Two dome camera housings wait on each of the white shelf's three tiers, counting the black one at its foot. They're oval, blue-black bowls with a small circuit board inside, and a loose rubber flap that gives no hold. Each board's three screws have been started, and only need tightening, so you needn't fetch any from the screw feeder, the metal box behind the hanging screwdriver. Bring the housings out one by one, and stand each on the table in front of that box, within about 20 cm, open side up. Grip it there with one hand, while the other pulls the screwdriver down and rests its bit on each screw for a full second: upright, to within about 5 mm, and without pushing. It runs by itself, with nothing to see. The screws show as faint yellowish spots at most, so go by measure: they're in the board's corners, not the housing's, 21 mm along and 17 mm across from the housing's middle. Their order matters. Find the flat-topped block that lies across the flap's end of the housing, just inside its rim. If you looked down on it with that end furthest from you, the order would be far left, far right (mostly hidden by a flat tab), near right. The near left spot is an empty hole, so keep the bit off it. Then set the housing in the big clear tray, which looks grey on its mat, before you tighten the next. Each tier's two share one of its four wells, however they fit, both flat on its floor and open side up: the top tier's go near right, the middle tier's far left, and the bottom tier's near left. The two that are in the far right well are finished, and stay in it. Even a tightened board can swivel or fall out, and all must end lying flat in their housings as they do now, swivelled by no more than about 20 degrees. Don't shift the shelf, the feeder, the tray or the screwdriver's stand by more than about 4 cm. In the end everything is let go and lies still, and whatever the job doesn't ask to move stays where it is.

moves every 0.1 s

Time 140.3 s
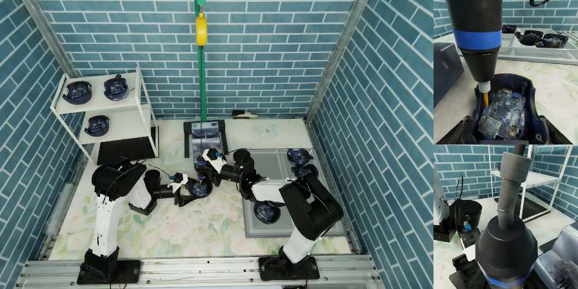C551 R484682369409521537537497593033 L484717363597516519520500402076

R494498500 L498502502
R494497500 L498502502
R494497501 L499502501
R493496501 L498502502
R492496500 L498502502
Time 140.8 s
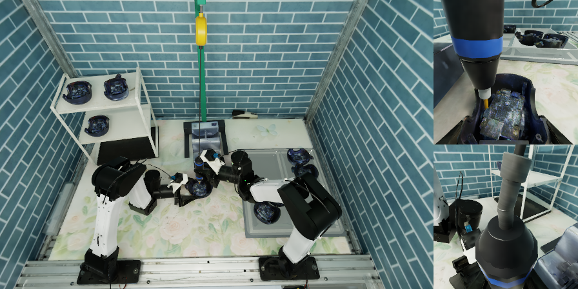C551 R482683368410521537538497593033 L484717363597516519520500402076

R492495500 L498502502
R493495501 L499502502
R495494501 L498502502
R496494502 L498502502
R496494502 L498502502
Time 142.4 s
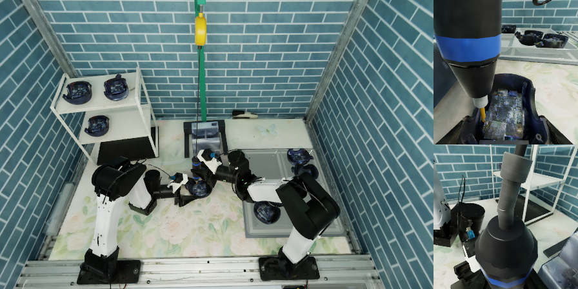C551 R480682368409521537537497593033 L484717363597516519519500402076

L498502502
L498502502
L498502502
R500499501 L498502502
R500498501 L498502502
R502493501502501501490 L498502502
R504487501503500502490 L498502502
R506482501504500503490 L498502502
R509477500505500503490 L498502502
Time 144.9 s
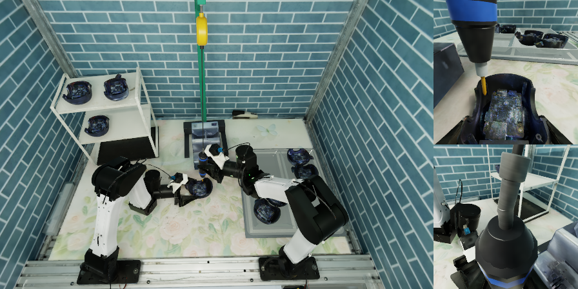C551 R486678370409522536536498593033 L484717363597516519519500402076

R503497499 L498502502
R502497498 L498502502
R501497499 L498502502
R500498499 L498502502
L498502502
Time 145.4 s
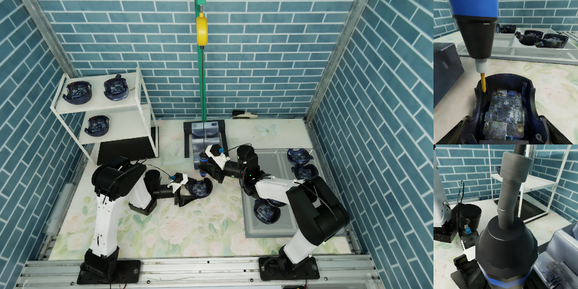C551 R487678370409521536536496593033 L484717363597516519519500402076

L498502502
L498502502
L498502502
R503501499498501500490 L498502502
R506502498 L498502502
R505502498 L498502502
R503502499 L498502502
R501502500 L498502502
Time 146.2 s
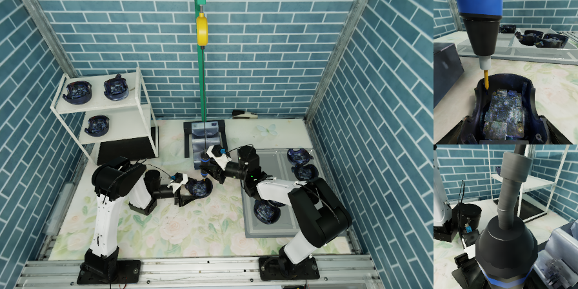C551 R488677369409520537537496593033 L484717363597516519519500402076

R501502500 L498502502
R501502500 L498502502
R501502500 L498502502
R500502500 L498502502
L498502502
R500502499 L498502502
R500505499497500498490 L498502502
R501507498497500497490 L498502502
R501508498496500497490 L498502502
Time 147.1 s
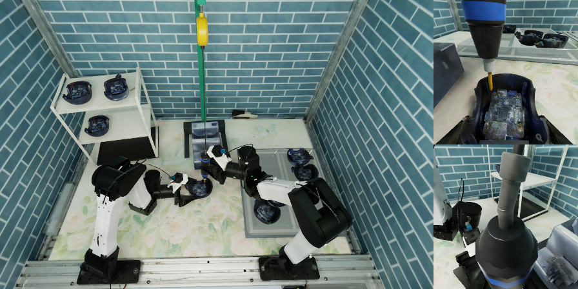C551 R488679369409522536537499593033 L484717363597516519519500402076

R501508498496499497490 L498502502
R500505499497500498490 L498502502
R500503500 L498502502
R500502500 L499502502
R500502501 L498502502
R500502500 L498502502
R499502500 L498502502
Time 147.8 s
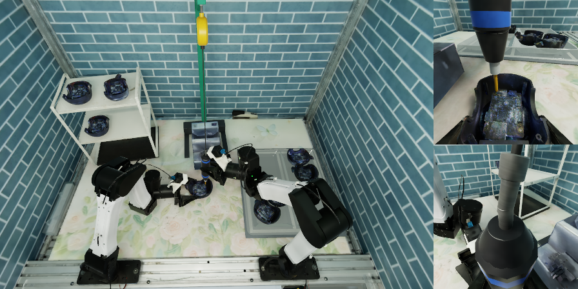C551 R489680368410524535536500593033 L484717363597516519519500402076

R500502501 L498502502
R500502501 L498502502
R500502501 L498502502
R499502501 L498502502
R500502501 L499502502
R500502501 L498502502
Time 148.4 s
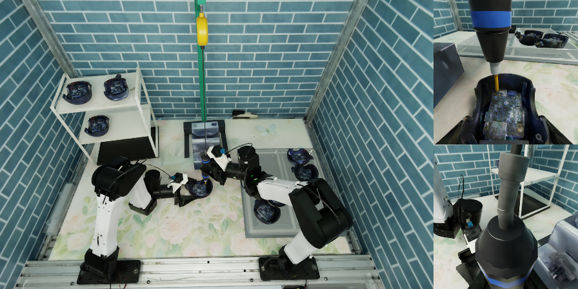C551 R489680368410525535536501593033 L484717363597516519519500402076

R500502501 L498502502
L499502502
R500502501 L498502502
R501502501 L498502502
R501502501 L498502502
L498502502
L498502502
L498502502
R498491502505500502490 L499502502
R497481505510500505490 L499502502
R497484505509500504490 L498502502
R498487506507500504490 L498502502
R498491504504499503490 L498502502
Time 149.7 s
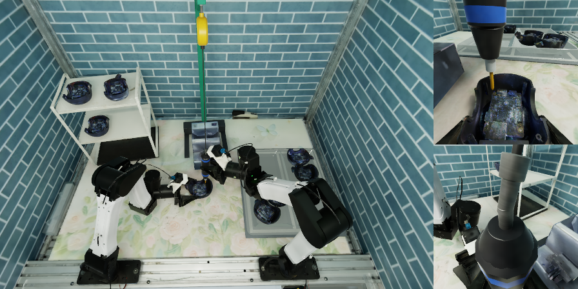C551 R489679369410524537537499593033 L484717363597516519519500402076

R498494503503499502490 L498502502
R497492502503499502490 L498502502
R497491502504499502490 L498502502
R497491502504499503490 L498502502
R497491502504499503490 L499502502
R498491502504499503490 L498502502
R498491502504499503490 L498502502
R498491502503499503490 L498502502
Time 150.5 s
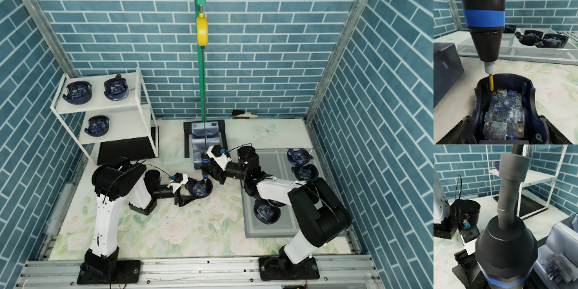C551 R488679369410524537537499593033 L484717363597516519519500402076

R497491501503499502490 L498502502
R498492501502499502490 L498502502
R498494500 L498502502
R499496500 L499502502
L498502502
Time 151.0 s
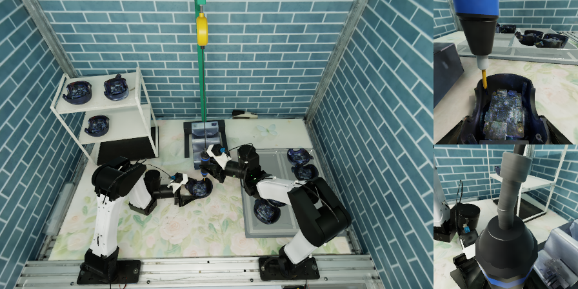C551 R488677370409521537537496593033 L484717363597516519519500402076

L498502502
L498502502
L498502502
L498502502
R499502498 L498502502
R498503497499500499490 L498502502
R499504497 L498502502
R499503498 L498502502
R499506497498500498490 L498502502
R500508497496500498490 L498502502
R500511496495500497490 L498502502
R500513496494500497490 L498502502
R500511496495500497490 L498502502
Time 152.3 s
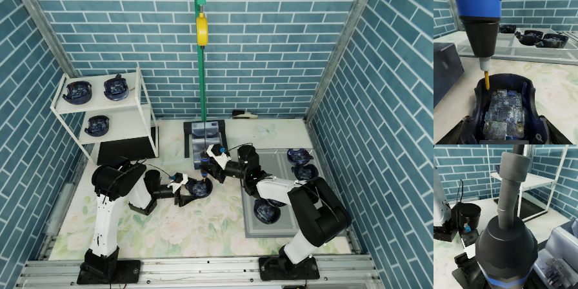C551 R488678370409522536537498593033 L484717363597516519519500402076

R500510496496500497490 L498502502
R500509496496500497490 L498502502
R500508497497500498490 L498502502
R500507497498500498490 L498502502
R499506497 L498502502
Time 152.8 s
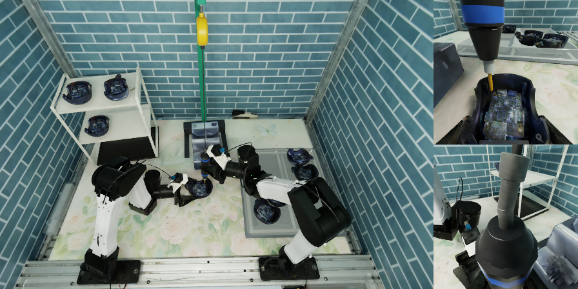C551 R488679369410523536537499593033 L484717363597516519519500402076

R499506497 L498502502
R500505498 L498502502
R500504499 L498502502
R501503500 L498502502
R501502500 L499502502
R501502500 L498502502
R501502500 L498502502
R501502500 L498502502
R501502499 L498502502
R501502499 L498502502
R501502499 L498502502
R501502499 L498502502
R501502499 L498502502
R501502499 L498502502
R500502499 L498502502
R501502499 L498502502
R501502499 L498502502
R501502499 L498502502
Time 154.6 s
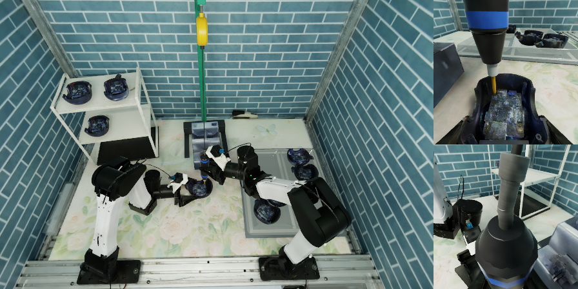C551 R488680369409524535536500593033 L484717363597516519519500402076

R500502500 L498502502
R501502500 L499502502
L498502502
L498502502
L498502502
L498502502
L498502502
L498502502
L498502502
L498502502
L498502502
R499492502503500502490 L498502502
R498483504508500505490 L498502502
R498473505508500505490 L498502502
R498464505509500505490 L499502502
R498451513507500504490 L498502502
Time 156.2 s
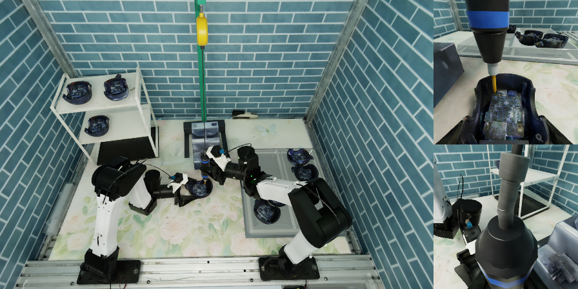C551 R488679369410525536537500593033 L484717363597516519519500402076

R499439520505500503490 L498502502
R498436522506499504490 L498502502
R500436525505499503490 L498502502
R500441526504498502490 L498502502
R499444526503497502490 L498502502
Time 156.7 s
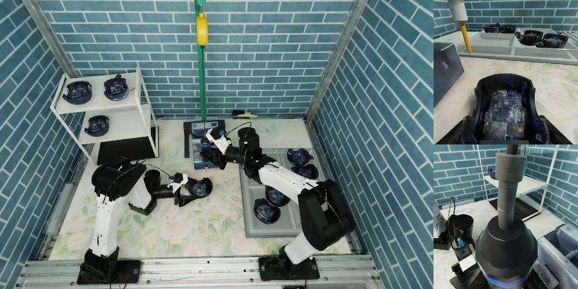C551 R489665378412528537539501592033 L484717363597516519519500402076

R499447529503496502490 L498501502
R499452531502496501490 L498501502
R498463523502496501490 L498501502
R498467516503497502490 L498501502
R498471510503496503490 L498501502
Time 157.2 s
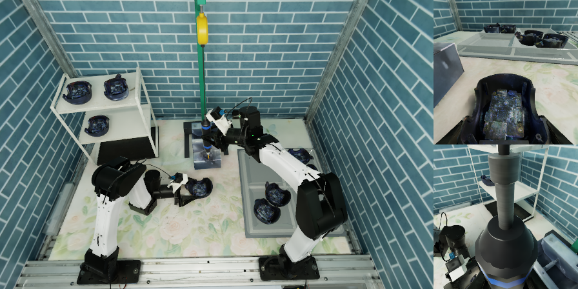C551 R489655387413532536539503592033 L484717363597516519519500402076

R497473509504496504490 L498501502
R497474509506497504490 L499501502
R496476506507497505528 L499501502499499500515
R496475505507497505528 L498501502499499500515
R495474506508497505519 L499499502500499500511
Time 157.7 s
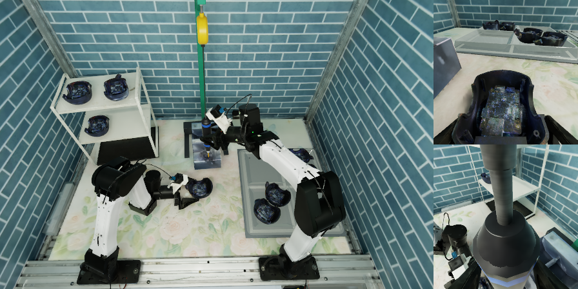C551 R490655387413534534538505592059 L484718362597518518519498402089

R495473506508498506500 L499496504
R496475506508498505500 L499497504
R498481504506499504500 L499497504
R510488499504499503532 L489494501
R522495494502500502532 L479492499
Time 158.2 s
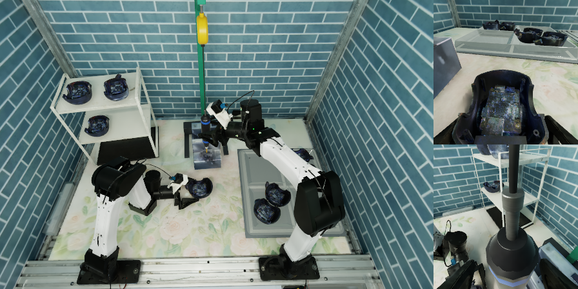C551 R489650389411529534536501593074 L484718362597518518519498402089

R529504486500499498517 L467486496502498499500
R530510476499497495500 L460479495
R526511470498495493500 L462473493504501498500
R515519468496494488500 L464468497507498498500
R505527468493493484500 L466466500509494498500
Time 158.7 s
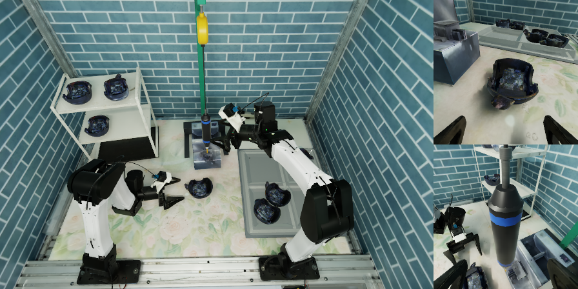C551 R500652385412534533534499594091 L466714361594520528530491405089

R498531471492493483500 L469469501510492498500
R495530472493492481500 L468469505510489499500
R494532473493492480500 L466468508510487499500
R497534477493494480500 L469469510510487500500
R498538476492494479500 L467469512510485500500
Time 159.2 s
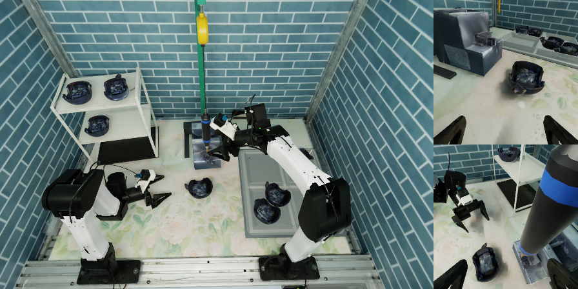C551 R497659377417551522524498597091 L453706362587520545547492412089

R499539475492494478500 L465470512509484501500
R499534477493495479500 L467472511508485501500
R499535476494494478500 L466470512508485501500
R500536475494494477500 L464471511507484502500
R501533477495494479500 L467473509507485502500
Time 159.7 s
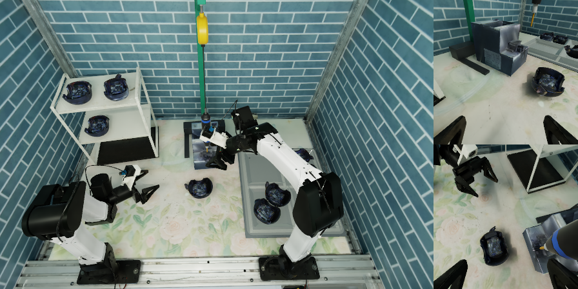C551 R494669370428568513515498599091 L439699366574519564566494425089

R502534476495494478500 L465473509507484502500
R502534475495494477500 L464474510506483502500
R502531477496494478500 L465475510506484502500
R503531476496494478500 L464473511506484502500
R505531476497494477500 L462473512506484503500
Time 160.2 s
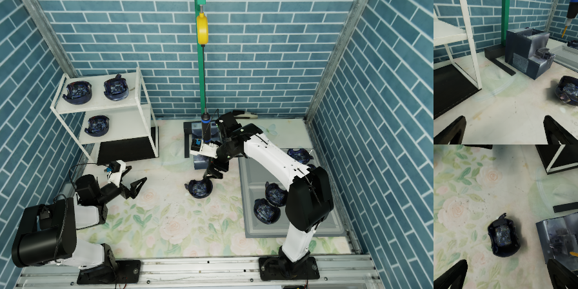C551 R491678364443582505507498600091 L425693369558520579581494442089

R506530477497495478500 L463472513506485503500
R505530477497494477500 L461468516507484504500
R506530478498494477500 L460465518508484504500
R506529479498494477500 L459464518508484504500
R505531483499493477500 L458463519508483505500
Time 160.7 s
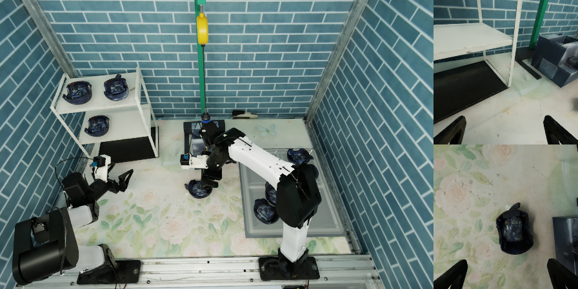C551 R489688358461592501498498600091 L411689373539522590592493462089

R504532489499493477500 L457462519508483505500
R504533493499492478500 L457461519508483506500
R503534500500492479500 L455460518508483506500
R502534505500491480500 L455459518508482506500
R501532509500491481500 L455458517509483506500
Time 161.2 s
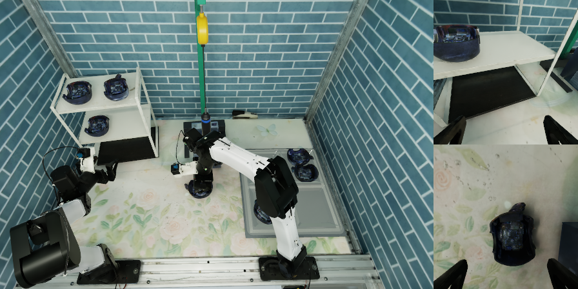C551 R484699361479598500489497599091 L395682379517523596599494484089

R504526506500492484500 L460460518509484506500
R508518501499493487500 L465464518508487506500
R511511495498494489500 L471468517507489506500
R510508494498495490500 L475471515507491506500
R510508494498496491500 L478471513508493506500
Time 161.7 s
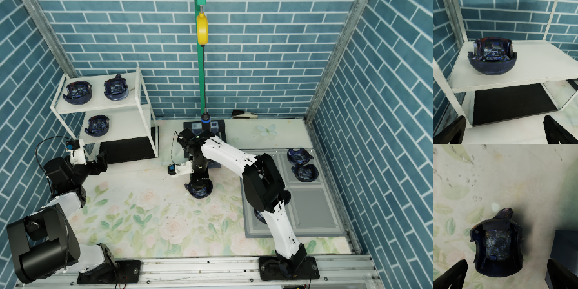C551 R482704366485599502483496598091 L385678384502524597600494500089

R511509492497497491500 L483472511508495506500
R511508490497497491500 L487473511508497506500
R511507489497498492500 L490473512508498507500
R511506489497498492500 L492473515509499507500
R511506488497498492500 L494474516509500507500
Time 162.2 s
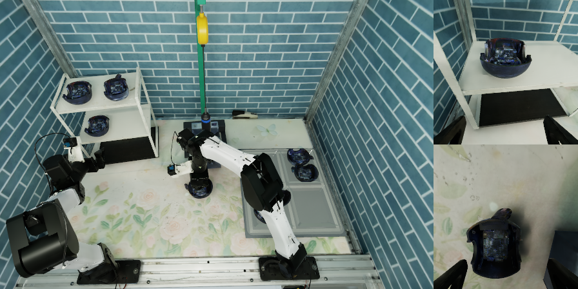C551 R482705366486599502482496598091 L381679386497526597600494505089

R511506488497498492500 L495473516509500507500
R509505490497498494500 L496470514510501507500
R507504492498499495500 L498468512511501507500
R505503496498500497500 L498468509511501507500
R503502498 L498469509511502507500
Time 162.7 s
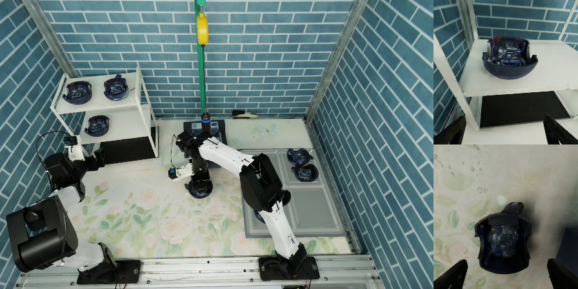C551 R484706364492600499481499598091 L380679388496527596600494506089

R502502499 L499469509511502507500
L499469509511502507500
L499471508510502507500
L500477505508502506500
L501485503505502504500
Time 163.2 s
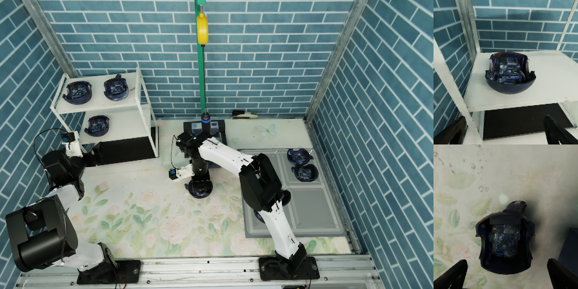C551 R485706363493600499481500598091 L379673390495519598600498505089

L502492501503501503500
L502495500
L501498500
hold
hold
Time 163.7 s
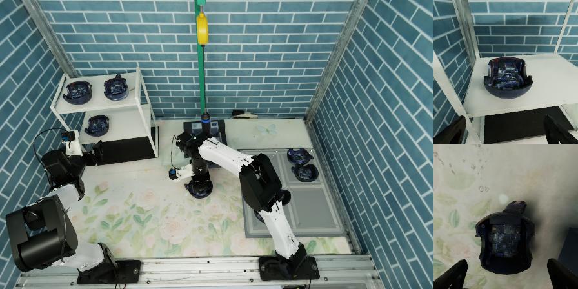C551 R485706363493600499481500598091 L379672390496517598600500504089

hold
R500509499
R500517499
R500515499
R497513502
R495512504502501502500
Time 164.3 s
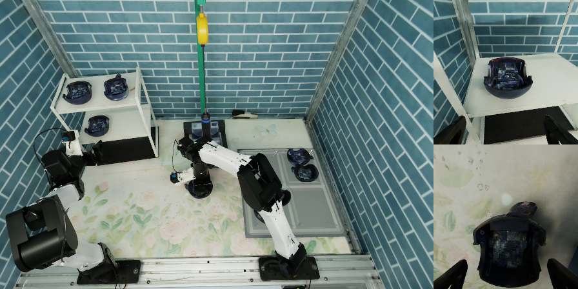C551 R486712363494600498481501598091 L379672390496517598600500504089

R497514502
R498514502
R498513502
R497512503
R498511502
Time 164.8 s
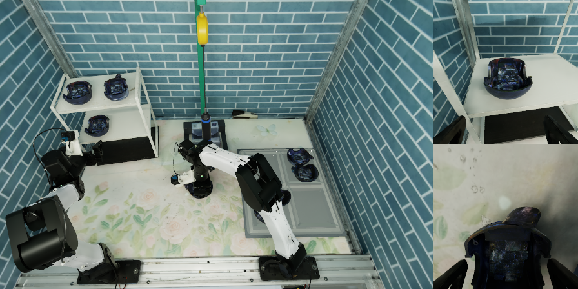C551 R485716363492600499481499598091 L380671390496517598600500504089

R499512501
R500514500
R500513500
R500511500
R499508501
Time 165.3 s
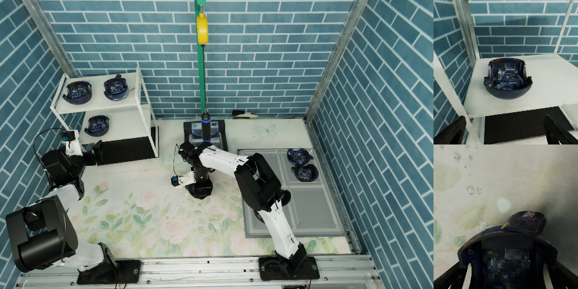C551 R485718363492600500481499598091 L380671390496517598600500504089

R500506500
R500506500
R500505500
R501506500
R501505500499501499490
R500502500500501500490
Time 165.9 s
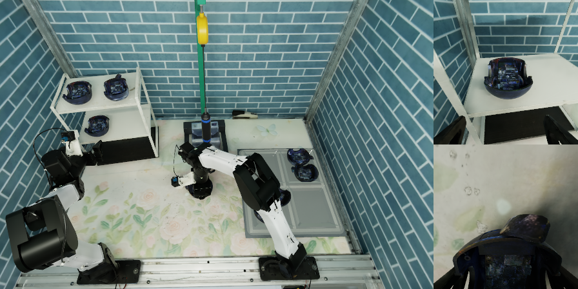C551 R485720363493600499481500598084 L379672390495517598600500505089

R500500500500501500495
hold
hold
hold
R500499500500500500482
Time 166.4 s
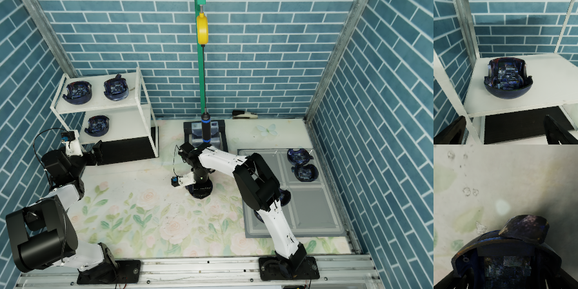C551 R485720363493600499482499598079 L379672390495517598600500505089

R500499500500500500482
R500499500500500500488
R500499500500500500489
R500499500500500500489
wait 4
R501487500
R501476500
R515464498500504500490
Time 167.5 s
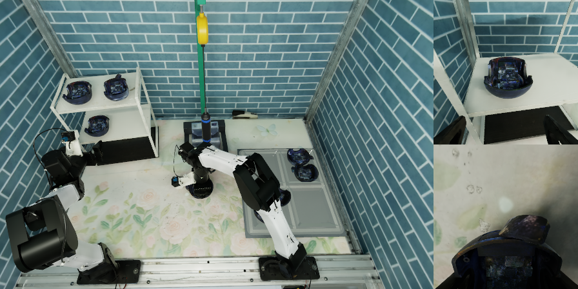C551 R486719362494600498482501598076 L379672390496517598600500505089

R528455498501507501490
R541457498502510502490
R548463499502512502490
R547473499502513502490
R531483499501509501490
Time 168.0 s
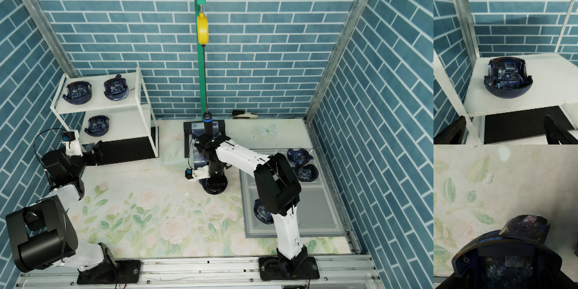C551 R502708362494600498496501600076 L379672390496517598600500505089

R528487505502509501490
R530487513503509502490
R537486515503511502490
R529485515504509503490
R525485518504508503490
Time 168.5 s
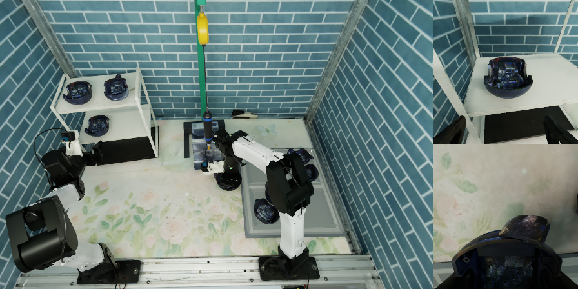C551 R514707366495600498510502599076 L379672390496517598600500505089

R525488521504507502490
R530489526503509502490
R524489523503506502490
R523489525504506502490
R523492525503506501490
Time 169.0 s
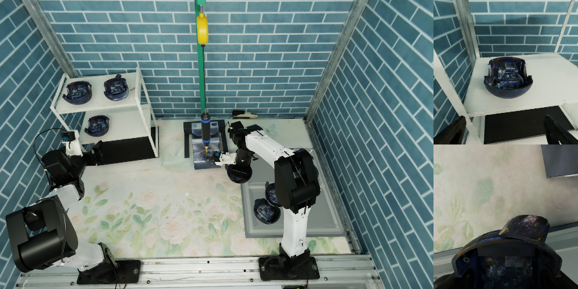C551 R526705375494600501523500597076 L379672390496517598600500505089

R528494528502508501490
R523496523501506501490
R524497522500506501490
R525497522500506500490
R529496527501507501490
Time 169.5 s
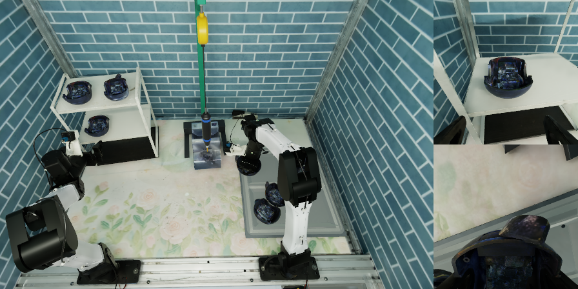C551 R537705384494600503535500594076 L379672390496517598600500505089

R523497522501506501490
R524497521500506501490
R525497522500507501490
R528497526500508501490
R524497520500506501490
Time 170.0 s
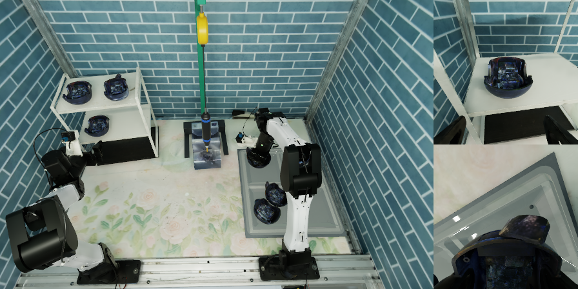C551 R548705394494600504547499588076 L379672390496517598600500505089

R523499516500506500490
R519501512500505500490
R517501513500505501490
R517502513500504501490
R516500512500504501490
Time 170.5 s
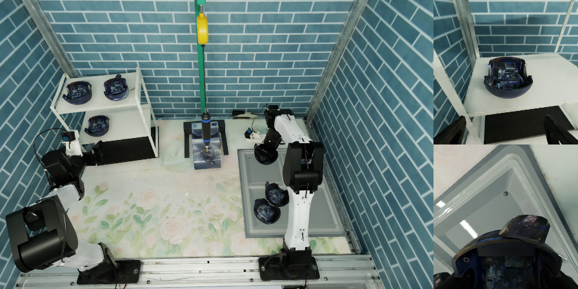C551 R557707399495600504554500584076 L379672390496517598600500505089

R511499509501503501490
R507499507501502501490
R506499506501502501490
R507500507
R508501508501503501490
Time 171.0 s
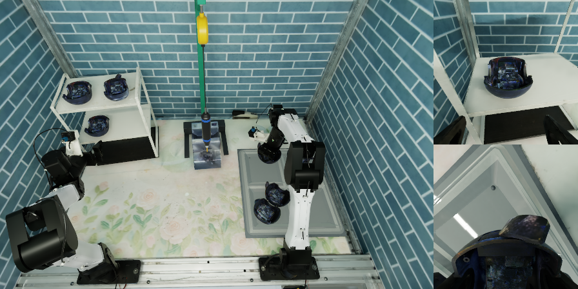C551 R560708401495600504557500582076 L379672390496517598600500505089

R508500508
R505499507
R502498505
R500497504
R500497503
R500497503
R500498503
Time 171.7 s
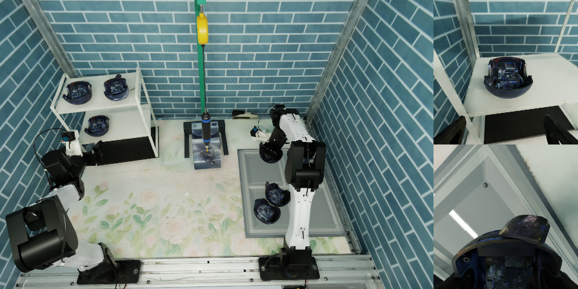C551 R562708402495600504558500581076 L379672390496517598600500505089

R500498503
R500499502
hold
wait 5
R500507500 L501501510
R501514499 L503502520500499500500
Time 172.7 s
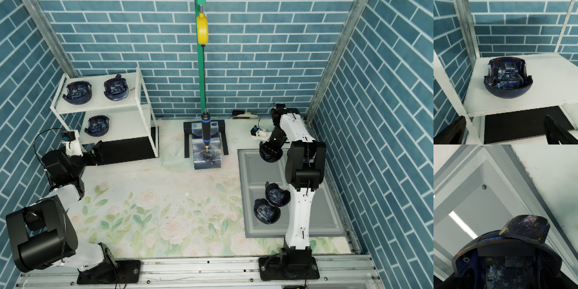C551 R562708402494600505558500581076 L380672391496518598600500505089

R501521499 L502503530
R501526498 L499499534501497500500
R501520500 L495493526503496501500
R501516502 L494490523504497501500
R500512502 L494491521504498501500
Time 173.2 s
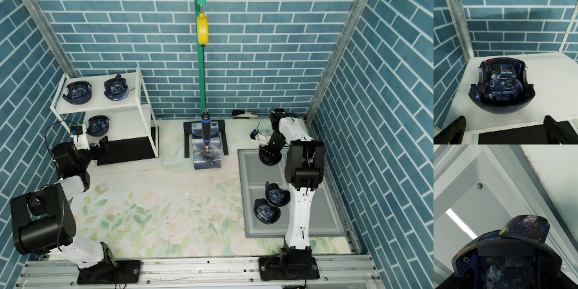C551 R562714402494600505559500581076 L381675399494520598600499506089

R501512500 L495493523503499501500
R500511499 L497494517503499501500
R500511499 L497493515503499501500
R500511499 L497493514
R500512498 L496493516
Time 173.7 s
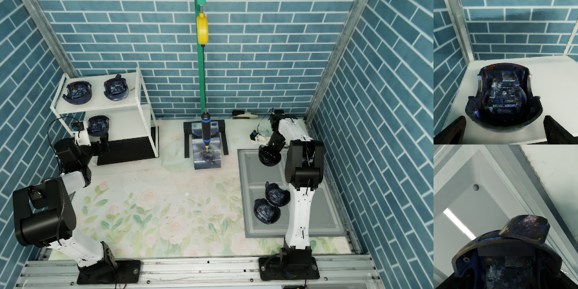C551 R562716403494600505559499581076 L380675403494520598600500507089

R500511497 L497493517
R500509497 L497494517
R500507498 L498494515
R500506498 L498495512
R500506498 L498495509
